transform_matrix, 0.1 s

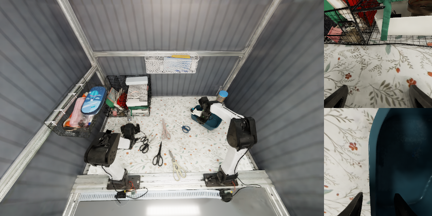R 399 -277 63, 13 -10 -99, 71 -69 17, 46. L 391 322 33, 84 26 -47, 21 -96 -17, 90. Camera -51 59 798, 63 -1 -77, -2 -100 -1
right matrix: 0.695 0.706 0.133 0.399 0.718 -0.688 -0.103 -0.277 0.019 0.167 -0.986 0.063; gripper: 0.046
left matrix: 0.499 0.208 0.841 0.391 -0.041 -0.964 0.263 0.322 0.866 -0.166 -0.472 0.033; gripper: 0.090

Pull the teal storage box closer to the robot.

right matrix: 0.695 0.710 0.114 0.398 0.719 -0.687 -0.109 -0.273 0.001 0.157 -0.988 0.052
